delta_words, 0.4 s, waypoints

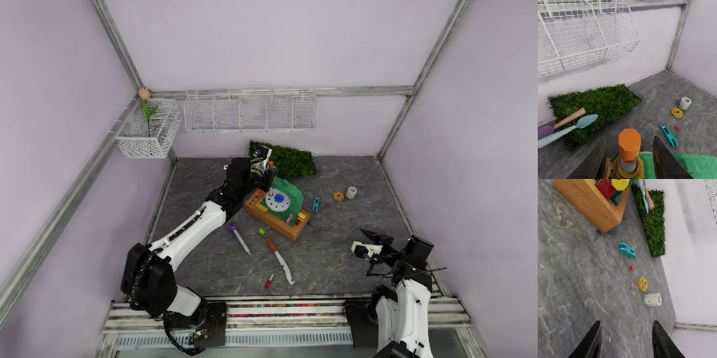R 337 759 341, -47 43 77, 24 -78 57, 42. L 4 581 520, 55 29 78, 82 -2 -57, 39. Camera 888, 0 78 63, 100 0 0

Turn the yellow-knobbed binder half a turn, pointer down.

R right 0 open 1 L right 2 up 12 away 3 tipaway 2 tipright 1 open 1
